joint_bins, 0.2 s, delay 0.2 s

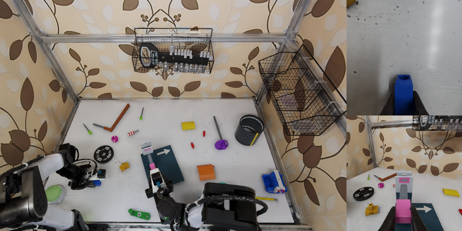R joints 80 101 26 78 59 -3, 200 18 175, 93 36 3, 36 -93 1, 19. L joints 16 86 39 -47 17 104, 201 309 19, 1 -30 -95, -100 -5 1, 20. Camera -112 -78 901, 63 3 -78, 2 -100 -2

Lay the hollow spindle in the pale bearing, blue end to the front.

128 128 128 128 128 128 0 128 120 137 109 128 128 0
